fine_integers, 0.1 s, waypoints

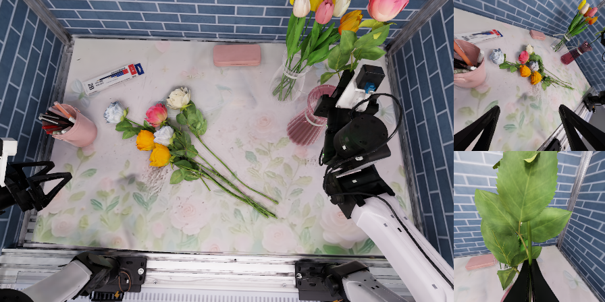R 437 -252 301, 98 -20 -3, -20 -98 6, 3. L 236 380 196, 59 -59 -54, -35 -80 49, 92. Camera 146 -9 747, 26 0 -96, 3 -100 1
43699,-25197,30140,21295,-1554,20455,287,23596,37982,19557,23134,-1868,9583,9200

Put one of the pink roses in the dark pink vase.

43490,-25006,27627,20834,-1911,21145,0,23587,37980,19537,23120,-1889,9440,9200
